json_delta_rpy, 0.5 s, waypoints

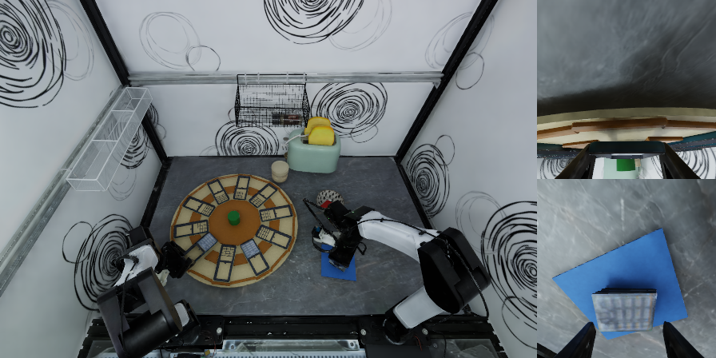R 221 -183 51, 0 -2 -100, 84 -54 1, 62. L 215 352 49, 40 -30 -87, 67 74 5, 54. Camera -123 66 885, 64 0 -77, 0 -100 0

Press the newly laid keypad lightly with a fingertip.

{"right": {"position": {"x": -1.5, "y": 2.4, "z": 2.0}, "rotation": {"roll": 1.1, "pitch": 0.1, "yaw": 0.4}}, "left": {"position": {"x": -0.1, "y": -0.4, "z": -1.0}, "rotation": {"roll": -0.4, "pitch": 0.2, "yaw": 0.1}, "grip": 0.45}}
